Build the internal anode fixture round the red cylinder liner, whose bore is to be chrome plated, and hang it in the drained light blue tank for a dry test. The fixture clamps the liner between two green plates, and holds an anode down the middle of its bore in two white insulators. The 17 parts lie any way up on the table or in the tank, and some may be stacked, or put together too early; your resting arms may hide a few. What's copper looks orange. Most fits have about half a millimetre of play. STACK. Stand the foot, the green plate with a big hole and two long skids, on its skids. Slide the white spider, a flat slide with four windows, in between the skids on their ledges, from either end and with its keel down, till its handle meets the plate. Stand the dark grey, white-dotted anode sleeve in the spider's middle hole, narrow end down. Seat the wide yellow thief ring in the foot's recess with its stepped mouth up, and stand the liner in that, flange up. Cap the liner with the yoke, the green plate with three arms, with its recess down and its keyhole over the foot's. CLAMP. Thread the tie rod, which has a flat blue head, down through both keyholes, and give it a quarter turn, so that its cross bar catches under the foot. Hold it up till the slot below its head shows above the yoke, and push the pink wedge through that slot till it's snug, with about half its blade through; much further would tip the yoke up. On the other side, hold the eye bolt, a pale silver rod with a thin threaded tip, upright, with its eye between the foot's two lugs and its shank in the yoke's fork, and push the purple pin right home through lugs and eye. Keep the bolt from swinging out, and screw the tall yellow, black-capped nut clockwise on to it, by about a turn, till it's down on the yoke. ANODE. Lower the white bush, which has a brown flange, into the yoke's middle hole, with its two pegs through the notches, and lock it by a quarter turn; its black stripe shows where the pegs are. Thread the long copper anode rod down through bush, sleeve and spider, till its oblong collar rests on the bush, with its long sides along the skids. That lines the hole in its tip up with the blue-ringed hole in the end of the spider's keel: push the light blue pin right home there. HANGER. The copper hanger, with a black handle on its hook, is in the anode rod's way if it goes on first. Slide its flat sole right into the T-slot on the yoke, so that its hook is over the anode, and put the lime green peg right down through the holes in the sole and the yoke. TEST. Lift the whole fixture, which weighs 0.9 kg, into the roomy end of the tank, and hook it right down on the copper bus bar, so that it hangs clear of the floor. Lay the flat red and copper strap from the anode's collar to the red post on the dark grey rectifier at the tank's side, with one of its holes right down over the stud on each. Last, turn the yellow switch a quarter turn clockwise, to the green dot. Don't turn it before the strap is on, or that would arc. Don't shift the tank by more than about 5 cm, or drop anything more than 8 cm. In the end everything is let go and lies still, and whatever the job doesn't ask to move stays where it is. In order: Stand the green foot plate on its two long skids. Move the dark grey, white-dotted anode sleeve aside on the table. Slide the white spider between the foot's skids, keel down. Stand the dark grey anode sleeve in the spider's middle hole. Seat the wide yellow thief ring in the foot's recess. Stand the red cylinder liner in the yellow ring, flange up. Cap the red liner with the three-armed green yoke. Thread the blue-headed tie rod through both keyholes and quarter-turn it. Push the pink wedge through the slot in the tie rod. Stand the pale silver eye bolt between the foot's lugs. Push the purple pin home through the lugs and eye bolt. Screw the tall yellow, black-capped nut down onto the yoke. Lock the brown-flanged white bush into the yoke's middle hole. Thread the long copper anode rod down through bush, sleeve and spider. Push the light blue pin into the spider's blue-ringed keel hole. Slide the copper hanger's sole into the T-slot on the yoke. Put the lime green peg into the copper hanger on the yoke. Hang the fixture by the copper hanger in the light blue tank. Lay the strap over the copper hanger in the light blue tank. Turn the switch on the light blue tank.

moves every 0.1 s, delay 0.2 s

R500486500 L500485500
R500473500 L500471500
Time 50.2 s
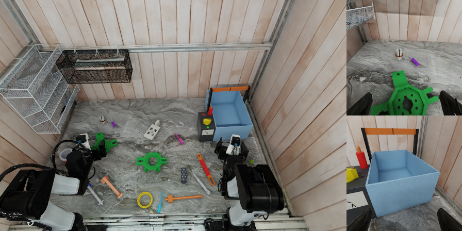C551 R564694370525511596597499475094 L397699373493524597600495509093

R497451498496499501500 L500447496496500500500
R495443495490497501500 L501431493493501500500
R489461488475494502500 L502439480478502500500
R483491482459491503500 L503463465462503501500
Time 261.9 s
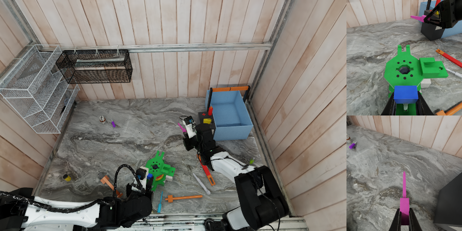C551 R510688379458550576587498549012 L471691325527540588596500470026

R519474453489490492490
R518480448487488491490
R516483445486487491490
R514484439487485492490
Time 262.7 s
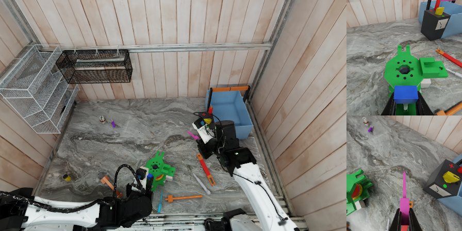C551 R523670355456565562578493562012 L471691325527540588596500470026

R475489410496469507490
R459498418500464512490
R449508427503462515490
R453519448501468514490
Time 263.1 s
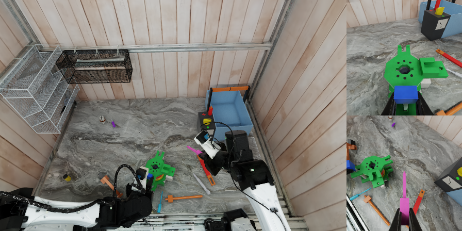C551 R521664334443565551563495577012 L471691325527540588596500470026

R461519469502477512490
R472512487503486510490
R477508494504491509490
R482504497504494508490
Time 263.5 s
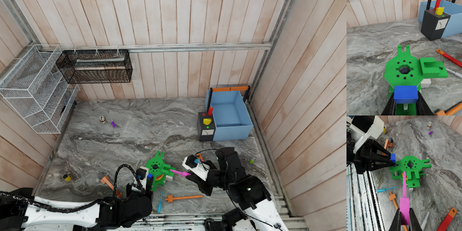C551 R508672318425558531537499593012 L471691325527540588596500470026

R485505498503496506490
R488504498502497505490
R490505499501499504490
R492506500501500503490
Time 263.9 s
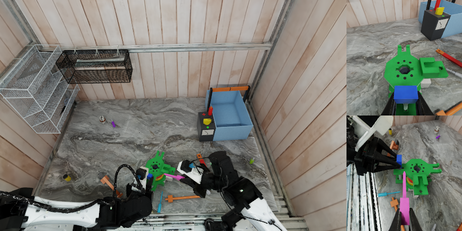C551 R503677318420554527531498595012 L471691325527540588596500470026

R493508500
R493507500
R494507500
R494506500
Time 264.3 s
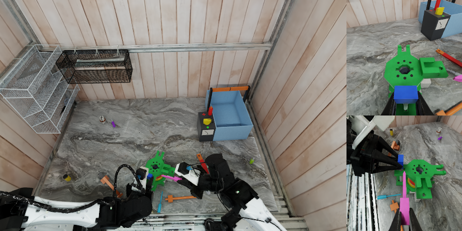C551 R501681318419552527530498595012 L471691325527540588596500470026

R495506500
R495506499
R495506499
R495506499
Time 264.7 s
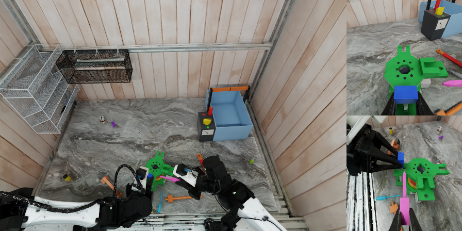C551 R499684318419552527530497595012 L471691325527540588596500470026

R495506499
R495506498
R495506498
R495505498500500503490
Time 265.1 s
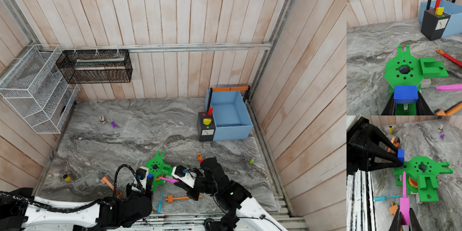C551 R498688318419552527530498595012 L471691325527540588596500470026

R495505499
R495504499
R494503498
R493502499
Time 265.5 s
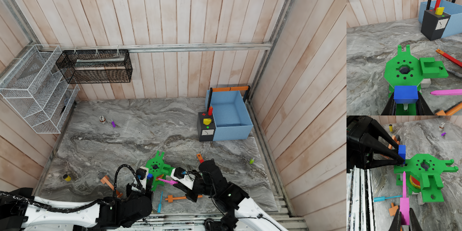C551 R497691318419552527530498595012 L471691325527540588596500470026

R493502499
R493500500
R492498501
R494496501
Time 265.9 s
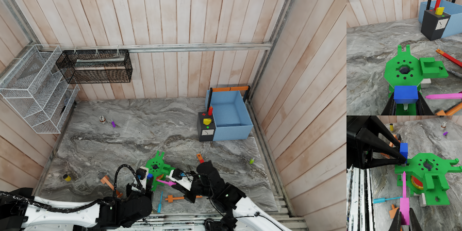C551 R495693317419552527530498595012 L471691325527540588596500470026

R496496500
R498495500
R498496499
R499496498
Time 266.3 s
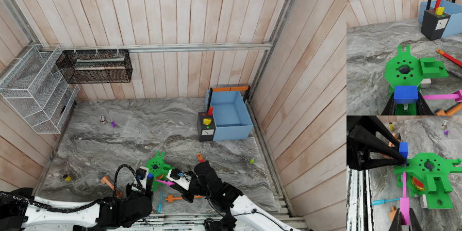C551 R493694318419552527530498595012 L471691325527540588596500470026

R499497498
R499497498
R499498498
R500498499
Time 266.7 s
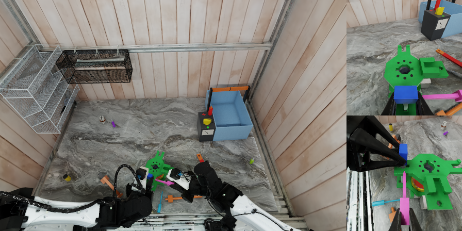C551 R493694318419552527531499595012 L471691325527540588596500470026

hold
hold
hold
hold
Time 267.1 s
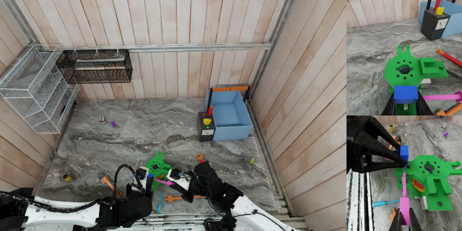C551 R493693318418551527530499595012 L471691325527540588596500470026

R497501499500501500490
R494502498
R493503500501502500490
R493504504
R494503506501503500490
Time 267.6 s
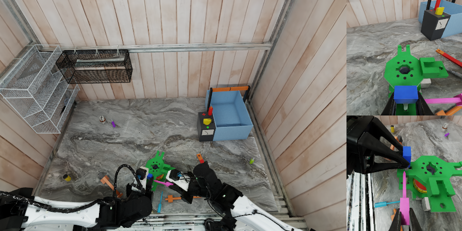C551 R492693317418551526530499595012 L471691325527540588596500470026

R494503506
R496501505
R497499505501502502490
R498498505
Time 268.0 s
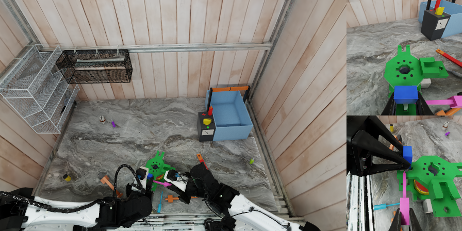C551 R490694317419551527531499595012 L471691325527540588596500470026

R498500504501502500490
R498502503
R497503503500501499490
R497501502
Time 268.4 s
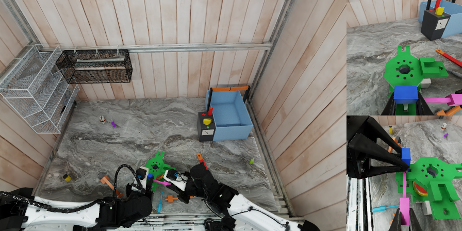C551 R490694318418550528532499595012 L471691325527540588596500470026

R497499501500500500490
R497497501501500501490
R497497502
R497497504
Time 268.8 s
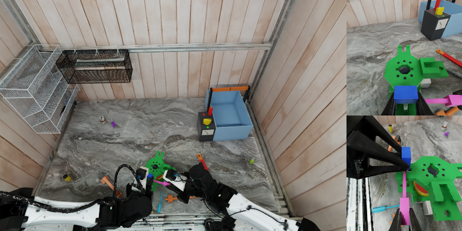C551 R489695318419551528532499595012 L471691325527540588596500470026

R497497505502501501490
R497498504501501500490
R497499504
R496499503
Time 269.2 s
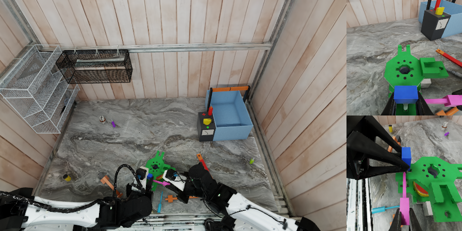C551 R489695318419551528532499595012 L471691325527540588596500471026

R496499502500500500490
R495498503
R494497504501500500490 L501499499
R493496504 L501499499
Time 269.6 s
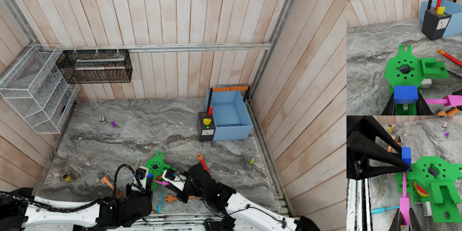C551 R488695318419551528532499595012 L471691325527540588596500471026

R491494505 L502499498
R490494505 L503499498
R500500500500500500490 L503499499
R500500500 L504498499
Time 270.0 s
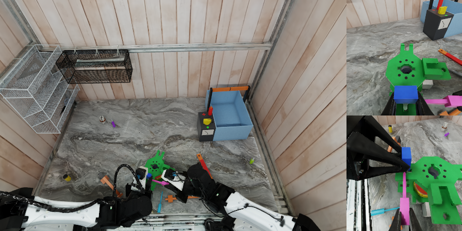C551 R487695319419551528532499595012 L470691326525540588596501472026

R501502500 L505498498500501497490
R500503499 L505498498
R500503499 L504498498
R504502498 L504498498
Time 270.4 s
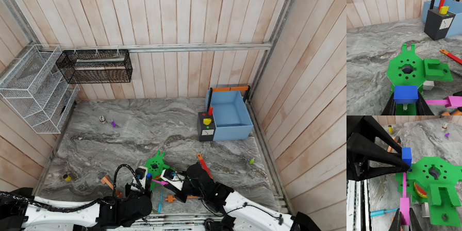C551 R487695319419551528532499595012 L470691326524540588596502473026

R508502497 L504499499
R510502495 L504498499
R511503495 L503499499
R509504496 L500500500
R509504496 L497500502
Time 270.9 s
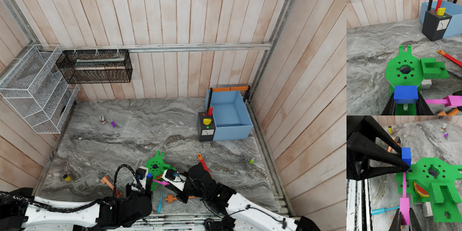C551 R489695318418550529532499595012 L471691325527539588596500471026

R510505494499499497490 L496500503
R510506494499499497490 L496500503
R507506495499498497490 L496500502
R505508497498498497490 L497500502
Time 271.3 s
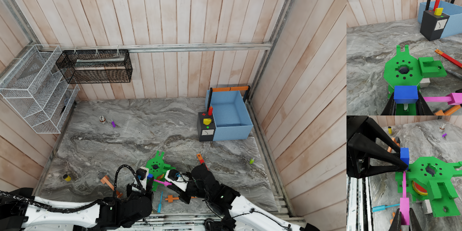C551 R491694317418549529533499594012 L472691325528540587595499470026

R503508497498498497490 L497500502
R502507498 L497500502
R502506498 L498500501
R502505498 L498500501
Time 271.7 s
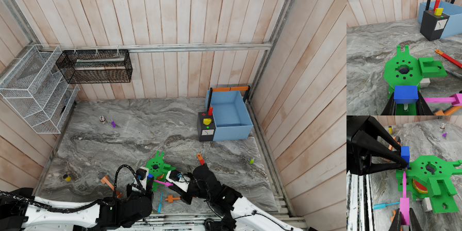C551 R492694317418550529532499595012 L472691325528540587595499470026

R501503499 L498500501
R501502499 L498500501
L498500501
hold
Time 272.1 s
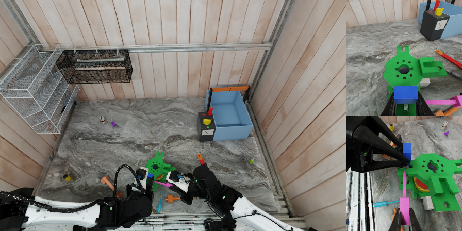C551 R492695316418551527531499595012 L472691325528540588596498470026

hold
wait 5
R501497502
R501495504501499501490
R501495504
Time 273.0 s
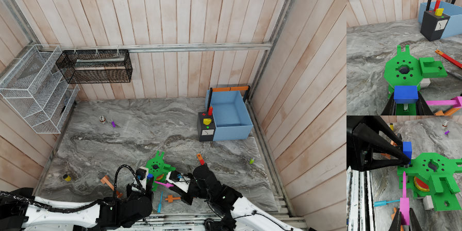C551 R493695316419551527531499595012 L472691325528539588596498471026

R499494502
R497494500
R497493500
R497494501
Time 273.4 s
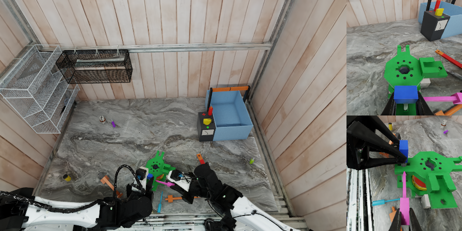C551 R493695317419551527531499595012 L472691325527539588596498471026

R498493501
R498493501
R498493501
R498494502
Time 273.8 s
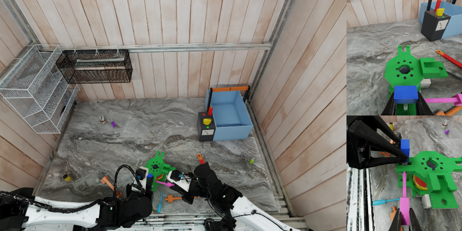C551 R493695317418551527530499595012 L471691325527539588596499471026

R498495501
R499497501
hold
hold
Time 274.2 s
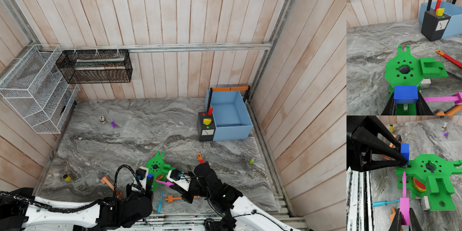C551 R493694318418550527530499595012 L471691325527539588596499471026

hold
R498499500
R497498500500501500490
R497497500
R498498501
R500499502
R500500503
R500500503
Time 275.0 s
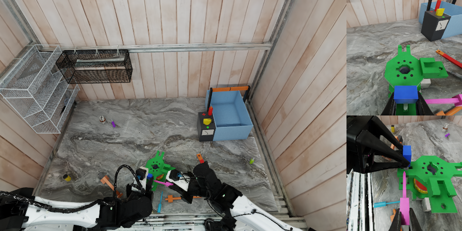C551 R492694317418551526529498596012 L471691325527539588596499471026

R500500503
R500499502
hold
hold
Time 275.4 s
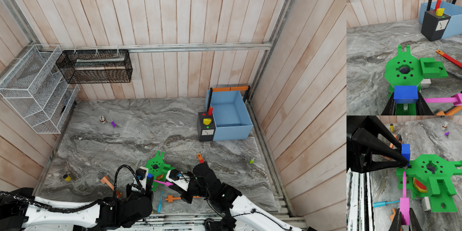C551 R492694317418551527530499595012 L471691325527539588596499471026

hold
hold
hold
hold
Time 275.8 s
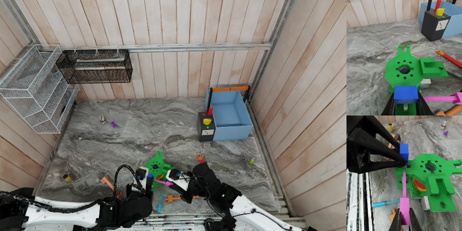C551 R492694318419552528532499595012 L471691325527539588596499471026

R497498501502500501490
R495497501502500502490
R493500502
R493504503
R495504503
R498503503
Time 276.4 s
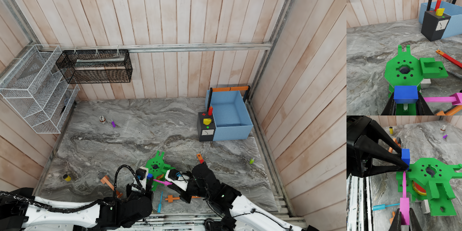C551 R491693318418549528531498595012 L471691325527539588596499471026

R500504503
R499503503501501500490
R499505502500501499490
R499507501
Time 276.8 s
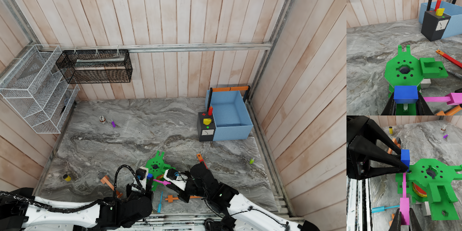C551 R490693318418550528531498595012 L471691325527539588596499471026

R498505499499500499490
R498504498499499500490
R499502499
R499500501500500501490
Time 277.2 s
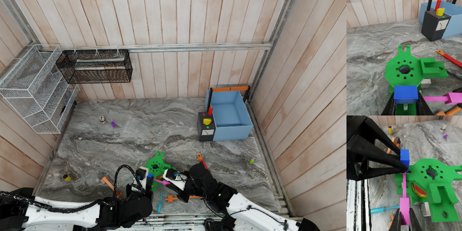C551 R489694319418550528531498595012 L471691325527539588596499471026

R499501502
R499501503500501500490
R498502503
R498503502
R498503501499500499490
